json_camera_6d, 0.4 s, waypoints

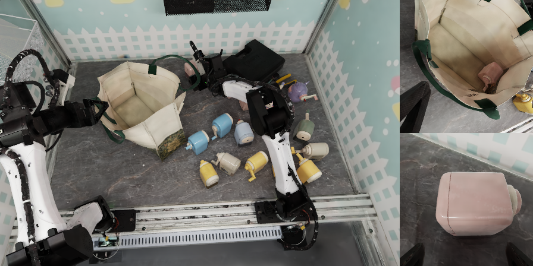R -7 -248 1081, -44 -30 84, 84 -48 27, 81. L -304 -75 694, 43 -37 82, 89 1 -46, 94. Camera 873, 0 -49 -87
{"right": {"position": [-0.007, -0.248, 1.081], "rotation": [-0.321, -0.827, -0.463, 0.836, -0.476, 0.272], "gripper": 0.081}, "left": {"position": [-0.304, -0.075, 0.694], "rotation": [-0.161, -0.930, -0.332, 0.886, 0.012, -0.463], "gripper": 0.094}}

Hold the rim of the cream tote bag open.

{"right": {"position": [-0.008, -0.255, 1.063], "rotation": [-0.305, -0.820, -0.484, 0.836, -0.474, 0.277], "gripper": 0.082}, "left": {"position": [-0.304, -0.075, 0.694], "rotation": [-0.161, -0.930, -0.331, 0.886, 0.011, -0.463], "gripper": 0.095}}
